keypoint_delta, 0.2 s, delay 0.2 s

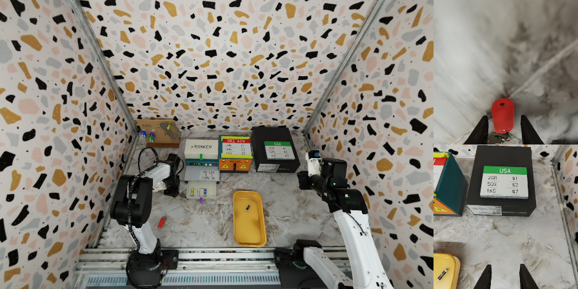R 370 652 372, 0 70 71, 100 -1 1, 30. L -203 888 396, 0 100 -1, -4 1 100, 35. Camera 905, 1 78 63, 100 -2 0

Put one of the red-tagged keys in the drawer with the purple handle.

R500500500496500500505500500 L497505498501501496500501505
